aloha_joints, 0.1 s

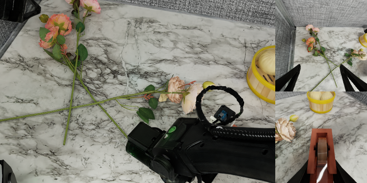R joints 66 107 64 -53 48 98, 232 -81 73, 65 -37 -66, -49 -87 1, 43. L joints 27 86 80 -48 30 23, 374 401 256, 68 -22 -70, -16 -98 15, 93. Camera -116 -6 711, 58 15 -80, 26 -97 0
[0.470, 1.496, 1.393, -0.840, 0.531, 0.396, 1.00, 1.148, 1.874, 1.122, -0.929, 0.830, 1.713, 0.47]

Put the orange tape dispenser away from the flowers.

[0.470, 1.496, 1.393, -0.840, 0.531, 0.396, 1.00, 1.065, 1.739, 1.036, -0.709, 0.824, 1.361, 0.00]
